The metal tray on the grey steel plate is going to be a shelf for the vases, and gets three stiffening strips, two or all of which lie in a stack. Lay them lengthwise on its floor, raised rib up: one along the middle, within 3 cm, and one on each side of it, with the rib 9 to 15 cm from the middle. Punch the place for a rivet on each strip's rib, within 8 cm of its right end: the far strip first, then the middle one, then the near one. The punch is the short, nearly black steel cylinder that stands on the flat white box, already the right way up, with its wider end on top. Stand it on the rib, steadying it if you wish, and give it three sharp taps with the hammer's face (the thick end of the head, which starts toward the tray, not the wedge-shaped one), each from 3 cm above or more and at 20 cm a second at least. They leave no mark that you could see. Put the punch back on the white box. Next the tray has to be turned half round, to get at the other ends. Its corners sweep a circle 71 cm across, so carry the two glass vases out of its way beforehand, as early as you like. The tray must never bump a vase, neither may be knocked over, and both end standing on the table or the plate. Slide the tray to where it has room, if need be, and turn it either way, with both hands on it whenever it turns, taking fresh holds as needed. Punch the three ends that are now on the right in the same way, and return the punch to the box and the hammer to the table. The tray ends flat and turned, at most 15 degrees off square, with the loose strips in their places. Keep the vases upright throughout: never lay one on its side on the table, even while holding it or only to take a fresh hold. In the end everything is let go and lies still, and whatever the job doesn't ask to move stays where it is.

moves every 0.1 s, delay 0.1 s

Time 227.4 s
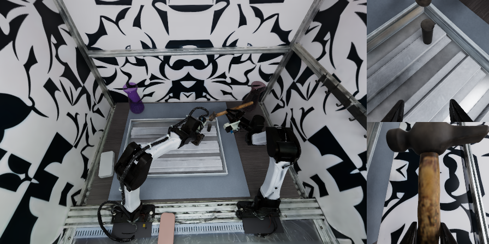C553 R565685404427499569500400499026 L521695368540577549576501436052

R497444491
R497448492505498499490
R498474494502498499490
R498501495496498499490
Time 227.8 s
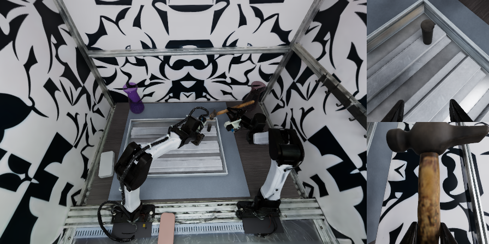C553 R565675403428497569500400497026 L521694369540577549576501436052

R498507495494498499490
R497504494496498499490
R498501495
R498497495
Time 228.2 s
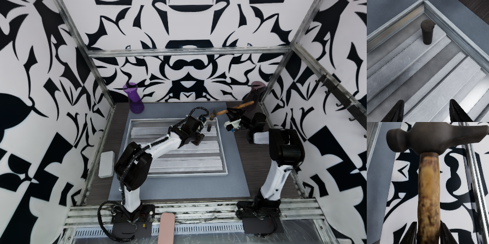C553 R565678403427501569500400501026 L521694369540577549576501436052

R498495495
R499494496
R499495497
R500498499
